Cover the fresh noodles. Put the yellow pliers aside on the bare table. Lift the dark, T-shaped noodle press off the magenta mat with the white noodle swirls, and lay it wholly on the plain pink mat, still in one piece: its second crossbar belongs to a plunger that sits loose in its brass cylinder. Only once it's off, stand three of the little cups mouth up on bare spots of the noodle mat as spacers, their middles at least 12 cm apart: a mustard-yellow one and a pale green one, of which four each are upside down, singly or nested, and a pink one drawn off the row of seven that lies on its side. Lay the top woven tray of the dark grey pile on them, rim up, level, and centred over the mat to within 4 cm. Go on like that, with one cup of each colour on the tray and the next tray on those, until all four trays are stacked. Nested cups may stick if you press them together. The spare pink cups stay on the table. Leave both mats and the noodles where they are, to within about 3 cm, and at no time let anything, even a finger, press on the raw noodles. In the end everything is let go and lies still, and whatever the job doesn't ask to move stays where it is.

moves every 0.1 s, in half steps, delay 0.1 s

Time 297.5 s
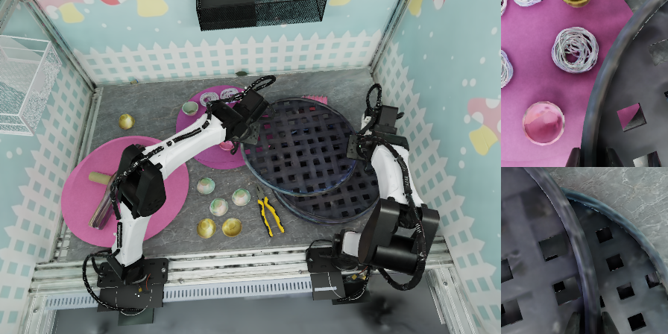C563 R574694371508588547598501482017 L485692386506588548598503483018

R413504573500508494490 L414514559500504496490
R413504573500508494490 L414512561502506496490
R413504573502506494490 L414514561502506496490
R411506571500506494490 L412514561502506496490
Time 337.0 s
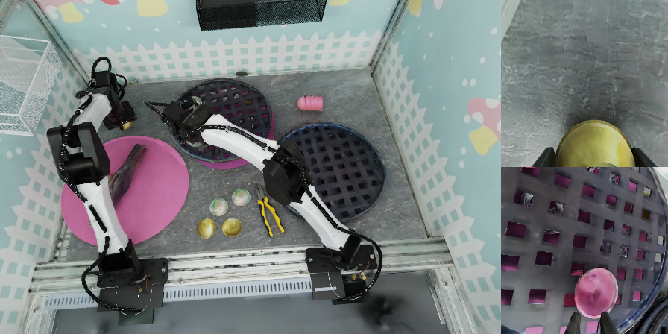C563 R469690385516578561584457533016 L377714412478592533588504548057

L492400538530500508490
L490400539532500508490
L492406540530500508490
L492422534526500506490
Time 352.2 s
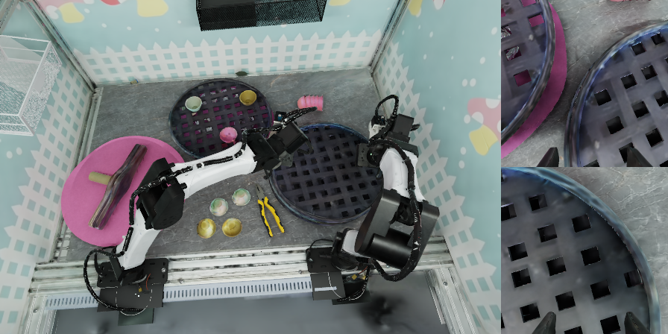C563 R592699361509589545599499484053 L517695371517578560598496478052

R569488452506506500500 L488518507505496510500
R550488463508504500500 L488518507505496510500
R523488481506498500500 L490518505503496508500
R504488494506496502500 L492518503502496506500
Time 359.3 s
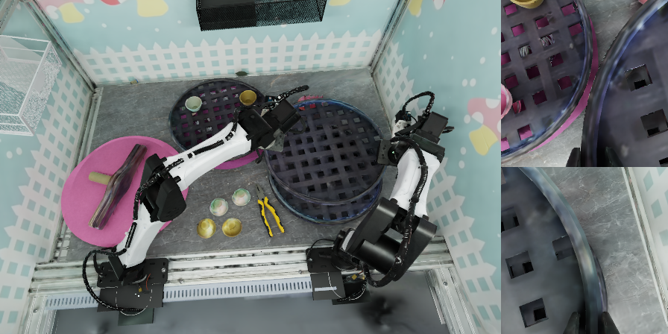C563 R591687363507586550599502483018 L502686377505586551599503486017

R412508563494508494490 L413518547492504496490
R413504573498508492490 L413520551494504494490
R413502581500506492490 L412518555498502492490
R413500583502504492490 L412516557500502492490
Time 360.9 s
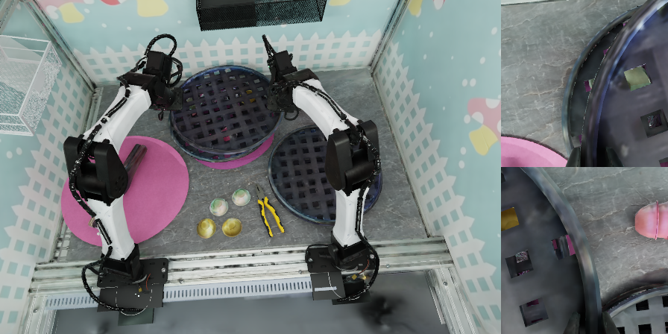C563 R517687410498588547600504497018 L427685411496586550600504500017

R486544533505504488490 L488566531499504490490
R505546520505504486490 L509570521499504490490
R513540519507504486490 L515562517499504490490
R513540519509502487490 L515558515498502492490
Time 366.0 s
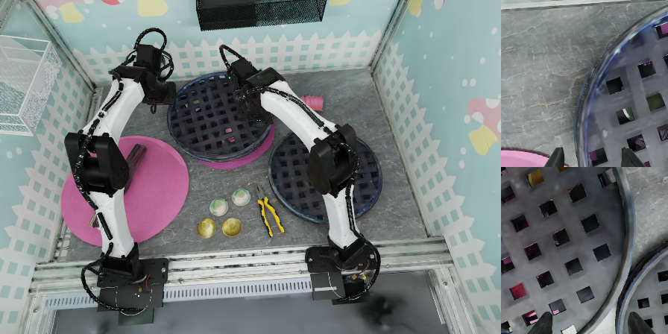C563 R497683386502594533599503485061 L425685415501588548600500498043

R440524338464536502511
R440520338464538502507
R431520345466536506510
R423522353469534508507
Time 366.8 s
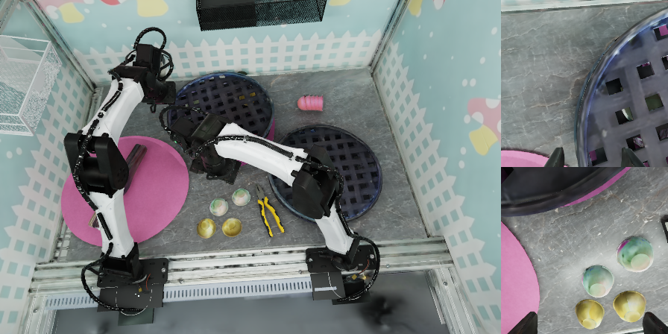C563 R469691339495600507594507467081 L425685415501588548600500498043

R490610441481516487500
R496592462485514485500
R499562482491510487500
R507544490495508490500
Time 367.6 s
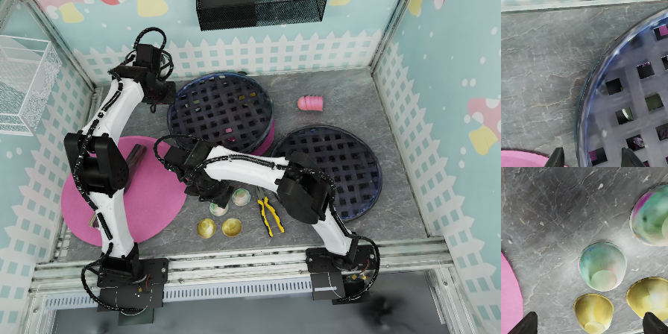C563 R466703331497600501592503462081 L425685415501588548600500498043

R516526495495504488500
R514520495497502490500
R512510497497502492500
R508502498
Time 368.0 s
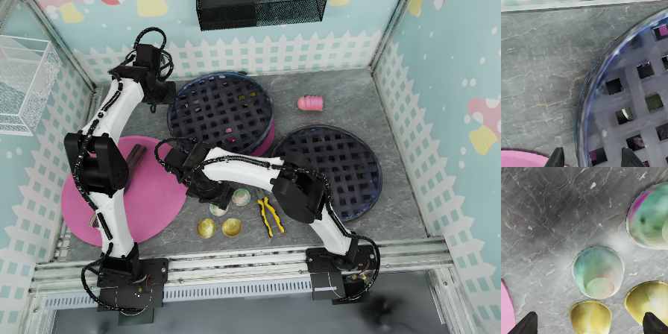C563 R467706331501600499592499460081 L425685415501588548600500498043

R506500498
hold
R498494502
R496496504
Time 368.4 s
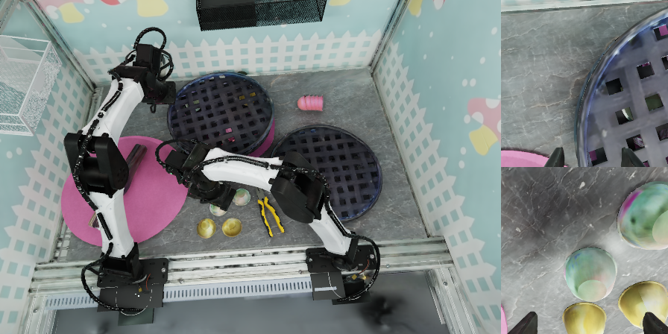C563 R468707330503600498592496460081 L425685415501588548600500498043

R496496504
R496496504
R496496504
R496496502
R496498502
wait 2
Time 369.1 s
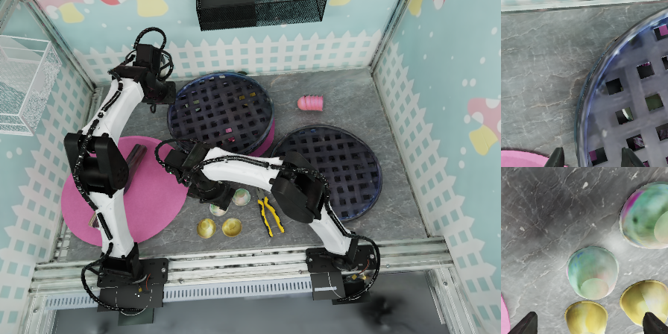C563 R467706330502600498592497460081 L425685415501588548600500498043

hold
R494516506502498504500
R487534509503498508500
R496558508504498506500
R508576500500498500500
R508568500
R502556502
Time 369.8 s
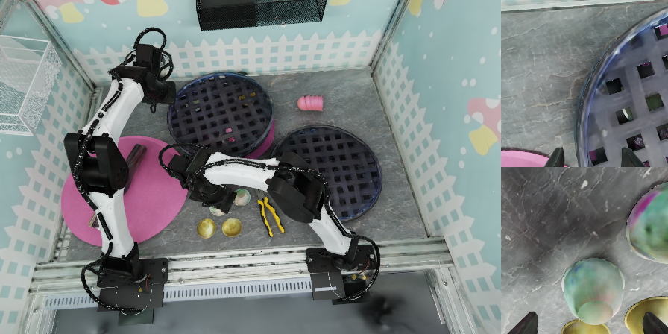C563 R468715330503600498592497460081 L425685415501588548600500498043

R500540502502498502500
R502530502
R502522502
R504518500
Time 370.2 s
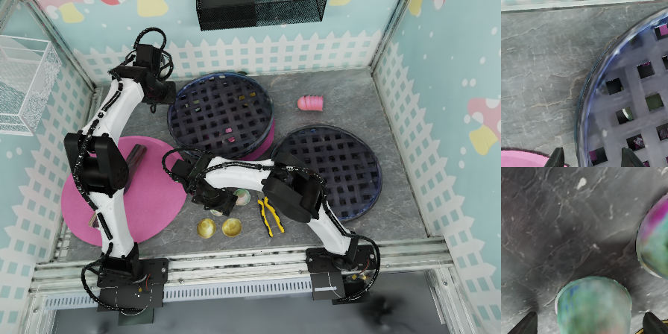C563 R468719330501600499592498460081 L425685415501588548600500498043

R504514500
R506514500
R508514498
R508514498
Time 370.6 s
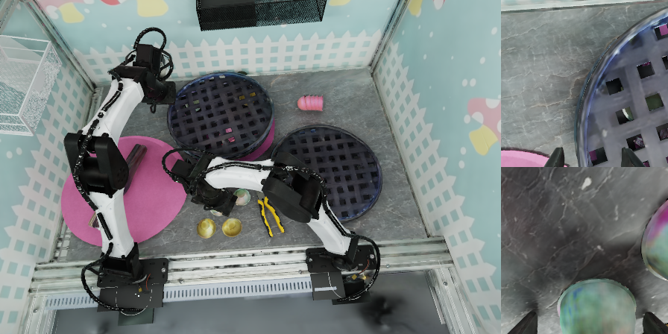C563 R468719330501600499592499460081 L425685415501588548600500498043

R506512500498498496480
R504506502498500498480
R502504502500500498473
R504504500500500498483
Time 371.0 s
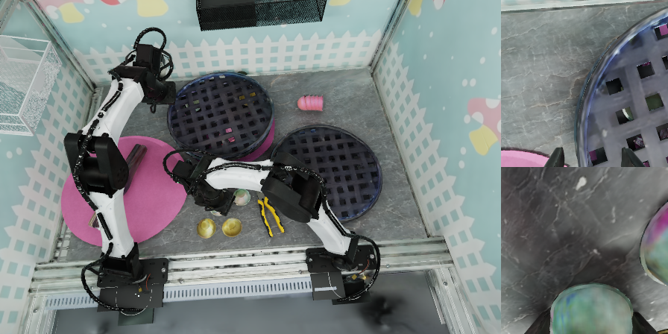C563 R468720330501600499592498461058 L425685415501588548600500498043

R510504499498500494488 L508504493496500494500
R518504495497500492488 L513508485493500490500
R525482491495500488488 L528504466484498473500
R533460488493500486490 L539496446475496458500
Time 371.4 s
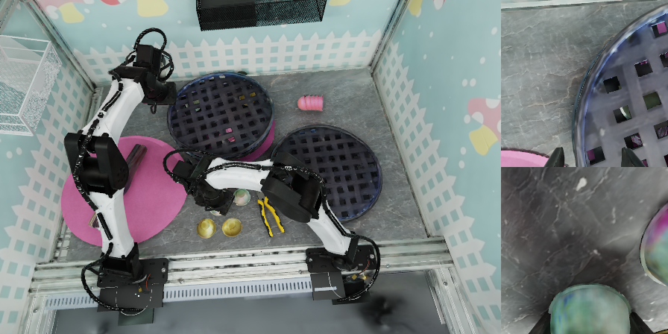C563 R469720330502600499592498461057 L427686414504589546600496497043

R493420510504496502490 L553478419464492438511
R444384535518490525490 L562456402459490423511
R428352558539480554490 L569436388455488411514
R442332567556474574490 L574426378454488403508
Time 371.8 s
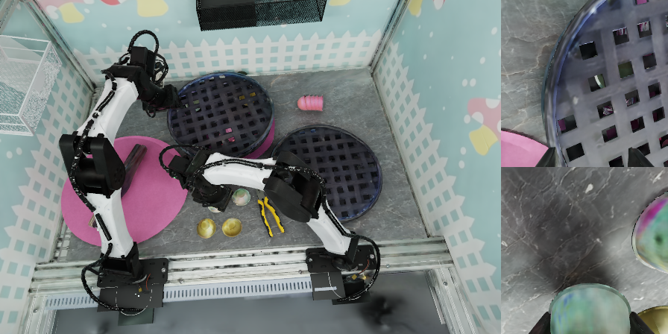C563 R464711333497600502593504464057 L433684403531590532594466505057

R468328568569468586490 L576432370448488397513
R467326576576466595490 L578436371444490394509
R461332580582466601490 L578434377443490392513
R453334581584464605490 L575428382445490392509
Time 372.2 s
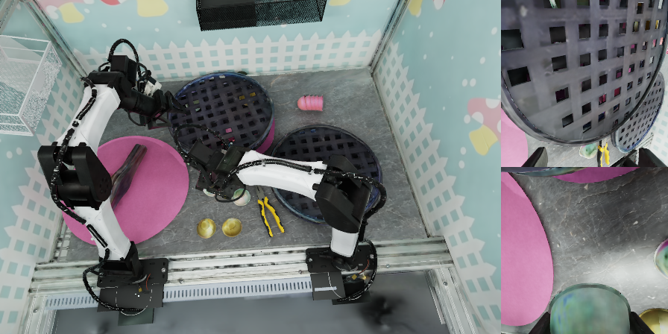C563 R467693340459588525588545485057 L441677384568571516568430524073

R461336576584464603490 L570426398449488393513
R468330568584464603490 L563422414452484395509
R476344559577468591490 L561434416457488411510
R483358551569472580490 L560446410462492428506
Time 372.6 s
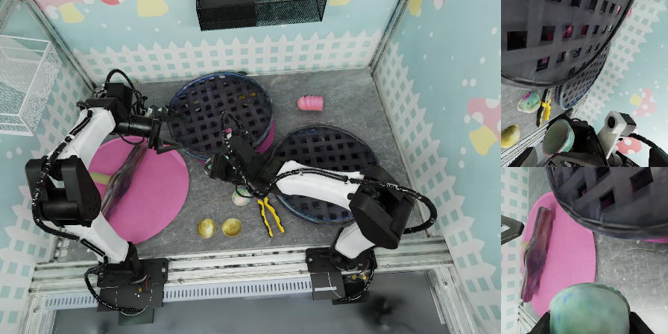C563 R468685352429557541566574512057 L450672367592537510527418550088

R484378537556478564490 L561456424475502450500
R484396525545482551490 L564462438484508467500
R481412511534486538490 L546464475493510480500
R482430501524488528490 L524476493495506486500
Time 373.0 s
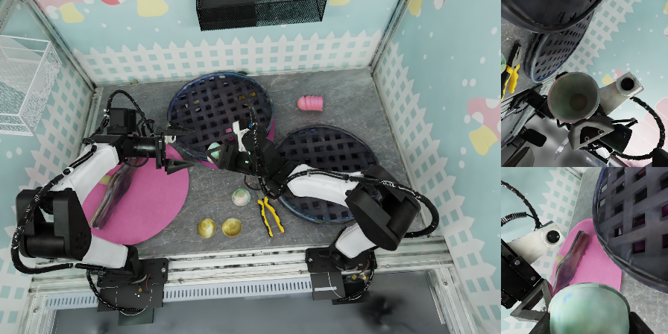C563 R468679358417535544549582529057 L458669355597521508512420559090

R486438495519490521490 L510482503497504490500
R490444495517492517490 L506490498495504492500
R492450496515494515490 L504492494494504494500
R494452498513496515490 L504494492494504494500
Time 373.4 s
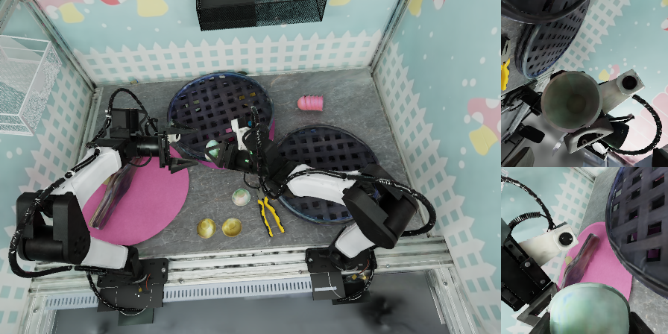C563 R467677358415531543546583532057 L459668356598519508510419558090

R494456498511496513490 L504496492496504496500
R496464498509498511490 L504498494
R498472498507498508490 L502498498
R500478498506500506490
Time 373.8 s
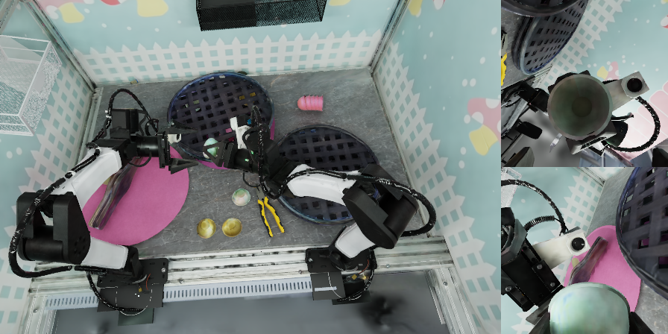C563 R466673358413525543542583536057 L459667355598516507509420559090

R502486498
R502494498
hold
R500506500
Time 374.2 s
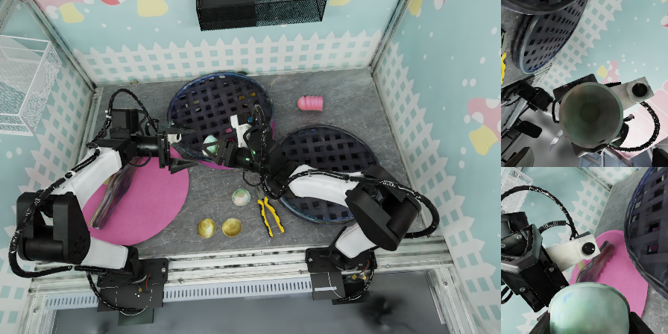C563 R467670358412522543540583538057 L459667355598516506509420560090

R500506500
R500506500
R500506502
R500506502
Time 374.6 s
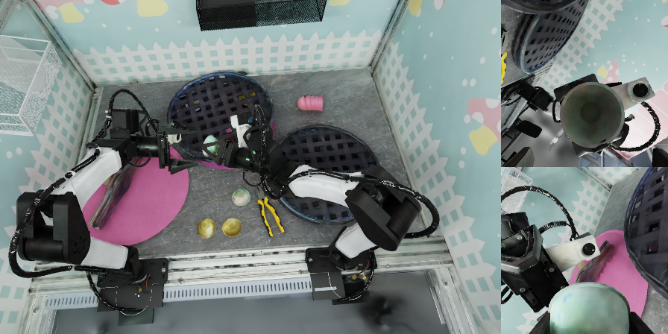C563 R467671358412522543540583538057 L459667355598516506509420560090

R500504502
R500504500
R500504500
R500504500
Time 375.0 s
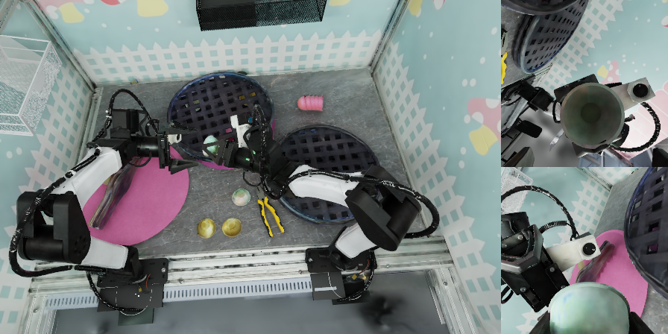C563 R467671358412522543540583538057 L459667355598516506509420560090

R500504500
hold
R500504500
R500504500 L514496507504496502500
L527492514506494504500
L545504515506496504500
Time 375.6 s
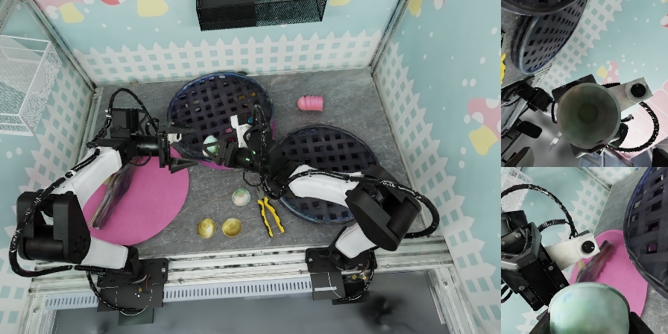C563 R467671357412522543540583538057 L461666356598517507510419558090

L553518511502498504500
L543528513
L529536518494496504500
L511530517494494504500
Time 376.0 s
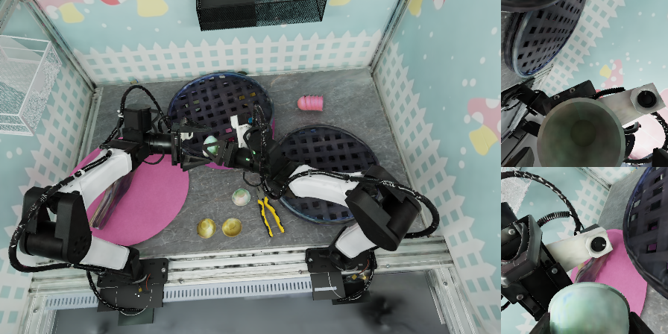C563 R467671357413523543540583538057 L469668357598518504512419557090

L503520510496494502500
L500510506
L498508504
L498512502498496502487
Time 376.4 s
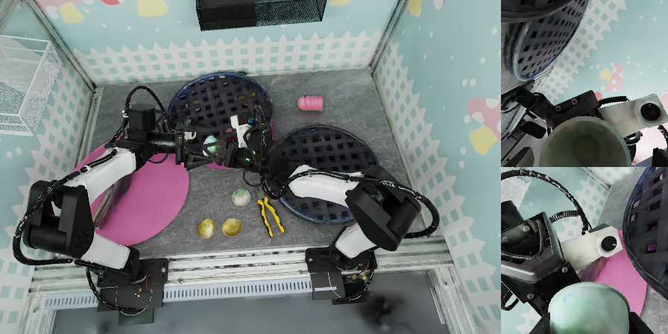C563 R467671358413523543540583538057 L470669358598518505512419558090

L498512502498496502487
L498512500498496502478
L498508500498498502485
L500504502500498500477
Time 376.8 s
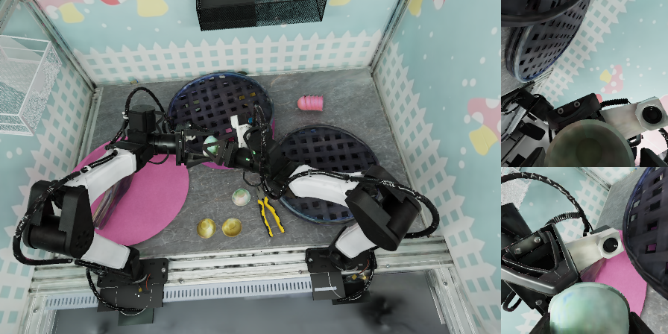C563 R467671358413523543540583538057 L470671358598519506512420559064

L500500502500500500484
L500498502500500500491
L500498502500500500492
R500502500498498500514 L500498500500500500492
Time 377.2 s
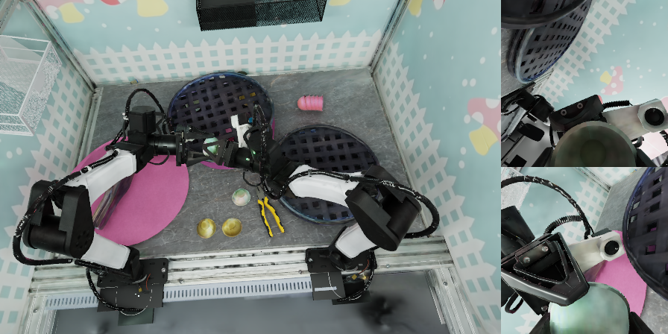C563 R467671358413522544540583538057 L470671358598519506511420559057

R500502500498498500506
R500502500498498500520
R498500500500498500514
R498502498498498498510 L498506492500504502490
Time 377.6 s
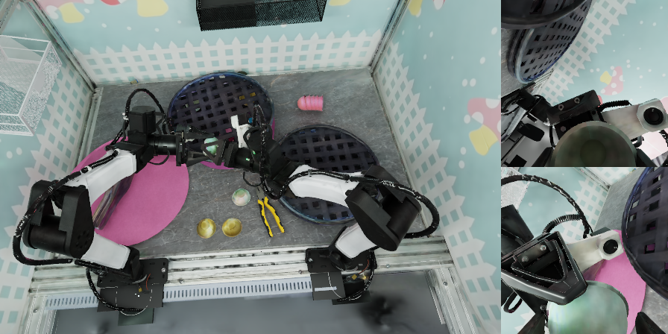C563 R467671358413523543541583537079 L470671358598519506511420559057

R498504498 L497514484498506504490
R515502483496494498500 L482534501501502516490
R530494468498490500500 L465548522506498528490
R569494482496492500500 L476548571523502552490
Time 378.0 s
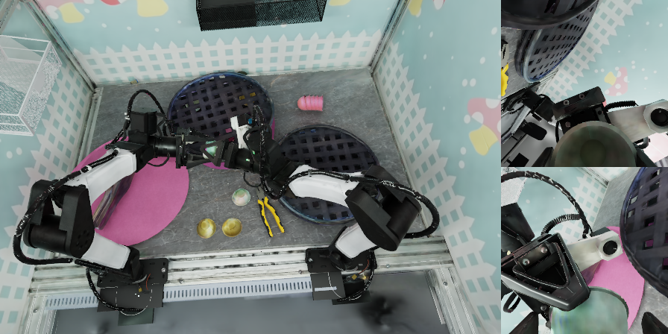C563 R468673356412526541542584536079 L468674359597524505516421559057

R602488502498496502500 L491548606538510570490
R622500544496504500490 L498542624553520585490
R622522564492506498490 L491548620558524594490
R616540573488506493489 L455552609558524600490
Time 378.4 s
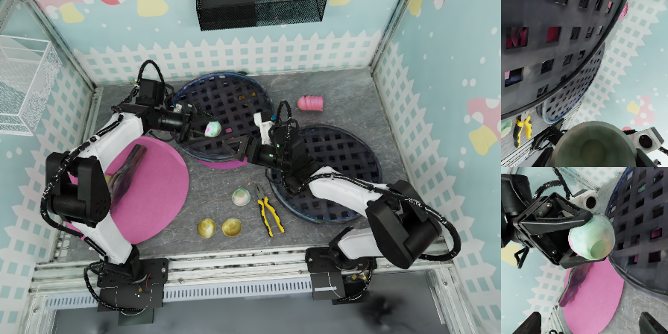C563 R488672364415526546543585530070 L469676383584553513546419536057

R614548575486506493494 L421554609558520602490
R611554577485506491490 L393550610558518604490
R609544581486506493493 L377546613560514606490
R607530587490504495490 L381540617558512604490
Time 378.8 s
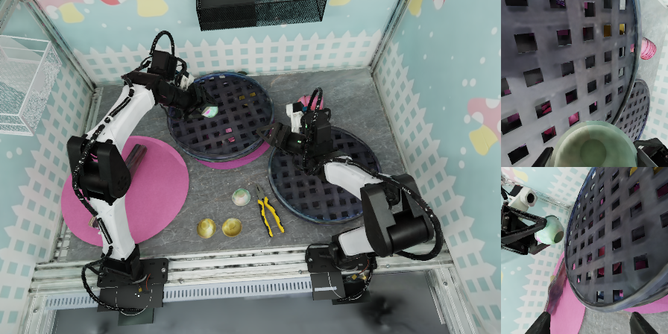C563 R510683379422535552549586515058 L460680402554578530581442507057

R609528589492506496494 L388534621556510600490
R609532587490506495491 L413532611549510589490
R609536585488506495493 L432532598543510577490
R609536585486506495490 L453526573532508558490
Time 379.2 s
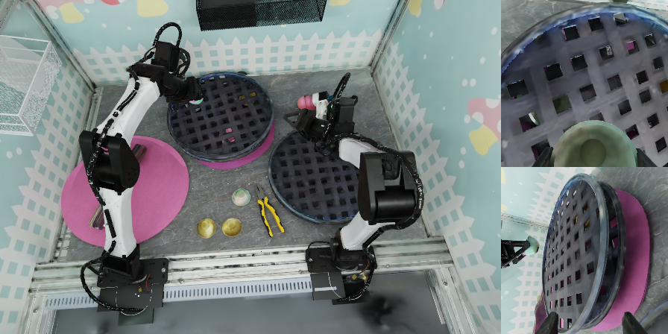C563 R530689396428541557552586504046 L446686418521585548598480493057

R611538585484508495493 L468516556523506544490
R611538585484508495491 L484504537516506527490
R611540585486508495494 L490496525511504517490
R597534576488508495492 L493494516509502511490
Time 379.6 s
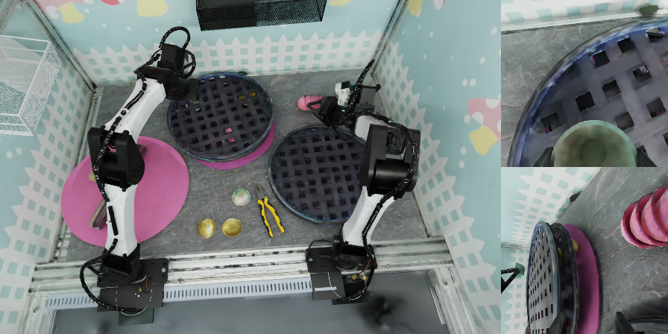C563 R551695414435547560554584493035 L443688424509583554599496489057

R586530567490506497495 L495496514507502508490
R561520550492504498495 L497498510506502506490
R546514541 L500500508504502506490
R523510519 L500502506
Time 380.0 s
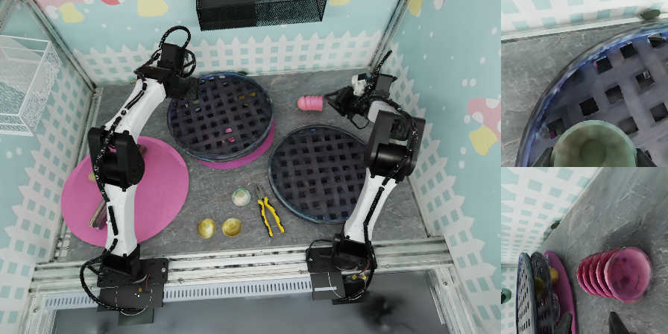C563 R564698425440550562555583487028 L442687425508582556599499489057

R508506506 L502502504
R500506496
R498502498
hold
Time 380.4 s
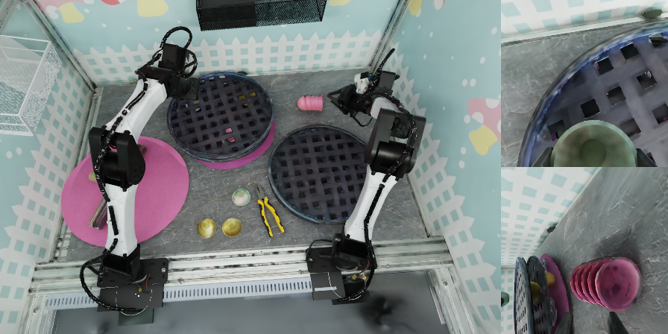C563 R565699426440551561555582485028 L442688425507582557599500488057

hold
hold
hold
hold
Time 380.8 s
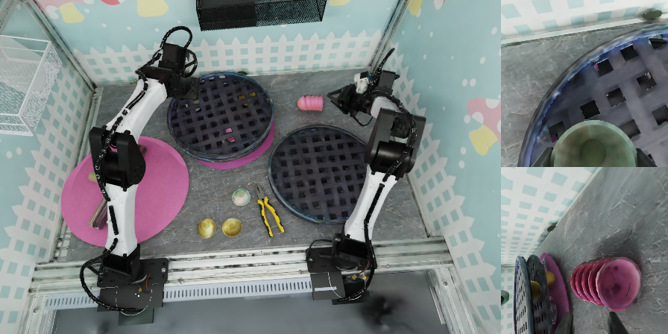C563 R565699426439551560555582486028 L442688426507582557599500488057

hold
hold
hold
R495508510 L500514500502496500490
R491518519502500500500 L498526500506494504490
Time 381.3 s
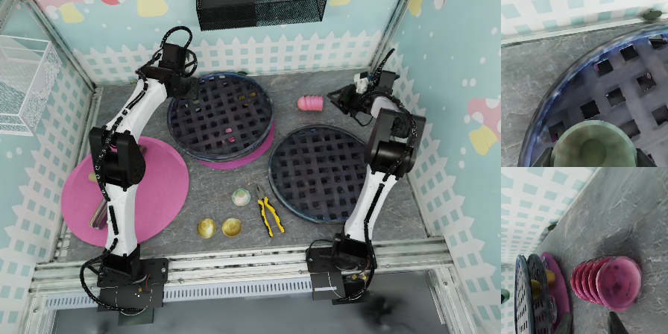C563 R565699426438551560555583487028 L442688426507582557599500488057

R480528527 L498536498504494504490
R474534532502498500500 L497532492
R470524530 L496508498504496500490
R468514528 L492502498
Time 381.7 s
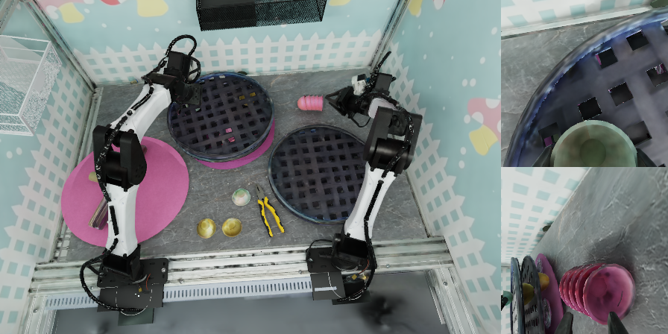C563 R563705429437551559554583486028 L443694426504582558599503489057

R479502519 L492500494
R491496515 L493500490
R497496512 L493500488498496500514
R499498512 L491500485496496500507
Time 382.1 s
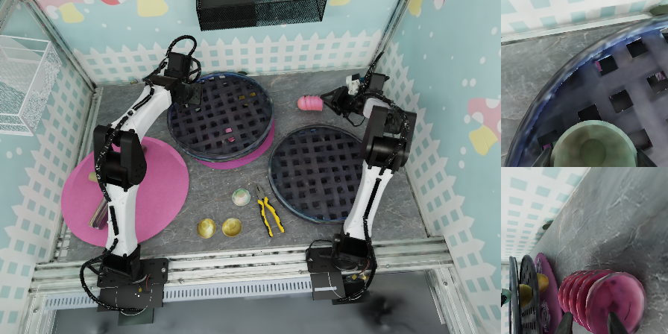C563 R561706430437550559554583488028 L443694427504580559599503489060

R497498510500504498488 L491500485496498500519
R498500508500502498488 L493498486496498500512
R496502506500502498489 L491500481494498500508
R496506506500500500494 L493496480494498500500
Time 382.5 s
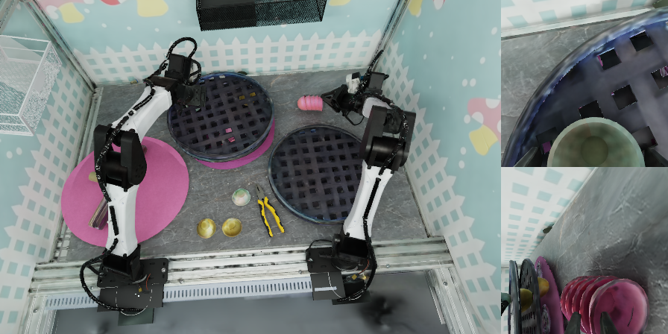C563 R561705432438550560555583488014 L443697425504582557599503489078

R494508506 L497470482
R492510505 L501442486500502500500
R492508502498500500489 L508408468506510498500
R494502502500500500489 L517380453512518497500
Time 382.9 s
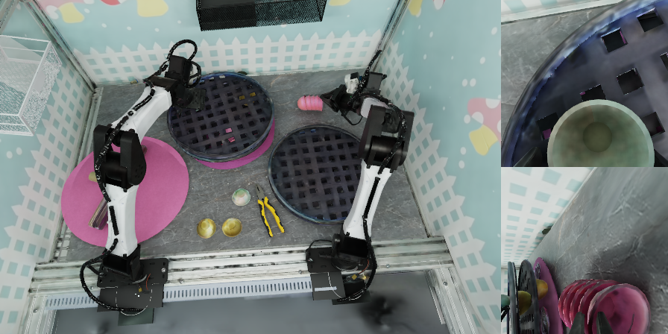C563 R560707432438550560555583487002 L442696422503584554599504490078

L524392405508528497500
L532426366500536498500
R498502496498498500500 L536470342492542502500
R497506492 L538494342490544501500
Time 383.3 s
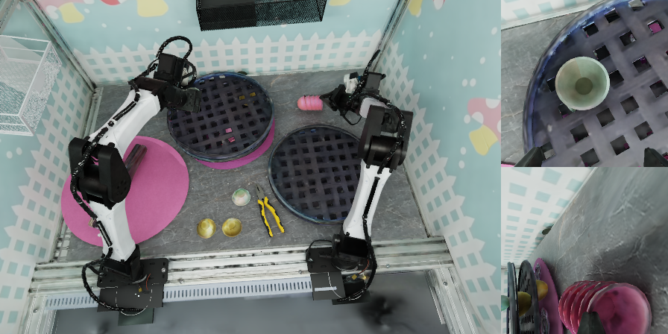C563 R560707433438550560555583487002 L444682403509584554597504477078

R509502487494496500499 L538508344490544501500
R519498481492496502499 L534510346492542502500
R535478484494496500499 L531514348494542500500
R545462485498498502499 L529518348494540500500
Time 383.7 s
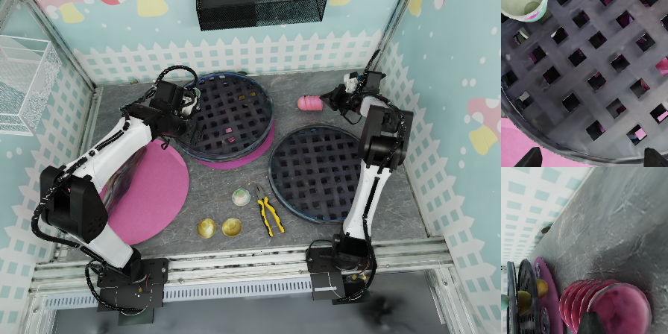C563 R560706432438552559555582486002 L448686376517588544591504458078

R545452489500498502499 L529524350494540500500
R535452488502498502499 L531526352494540500500
R515462487 L533534354492538500500
R501472486502494502499 L531542356492538500500
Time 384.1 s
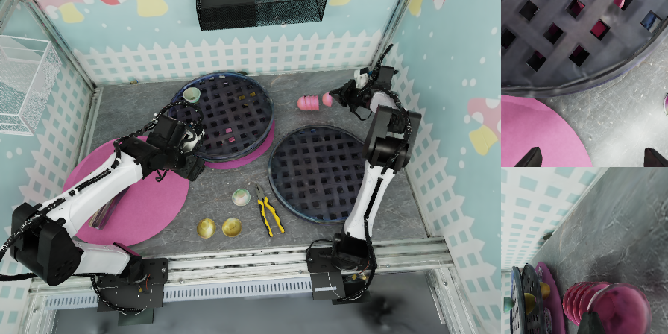C563 R568701433440552561555582485002 L452690350524589538581503441078

R497476486502494502499 L531556358490538501500
R497474488504494502499 L529566358490536503500
R497474488504494502499 L528564373490534503500
R497474490504494502499 L525560389490530503500
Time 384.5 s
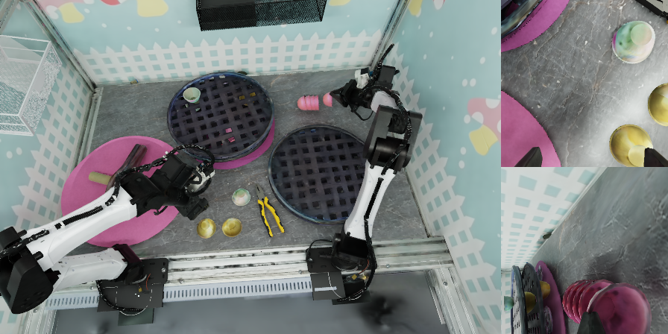C563 R568702433439552560555582485002 L457699328529592528567502426078

R497474490504496502499 L517544425494520502500
R498474494 L513532447496514502500
R502476496 L507514476
R502482498 L506504492
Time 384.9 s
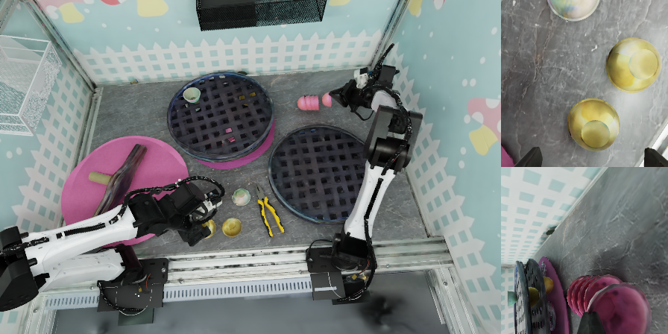C563 R567699432437550559555583487002 L459707314529594519555500416078

R504496498
R502506498
R500510498
R500510498
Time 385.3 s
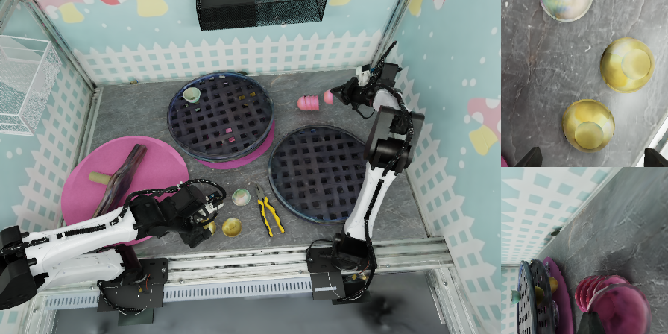C563 R567697432437550560555583489002 L460707314530593520555500417078

R500510498
R500510498
R500508498
R500508500
R500506500
R500504502
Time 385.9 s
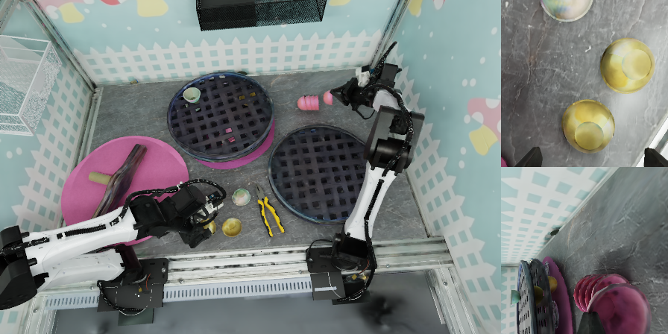C563 R567698431437550560554583488002 L460707314530593520555500417078

R500504502
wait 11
R496508474487496485499 L511512509504500494500
R487512445476490472499 L523522519507498488500
R472472428477484458499 L517546515504498492500
R457418425483478447499 L509560513502498498500
R424372429498474442499 L503556508
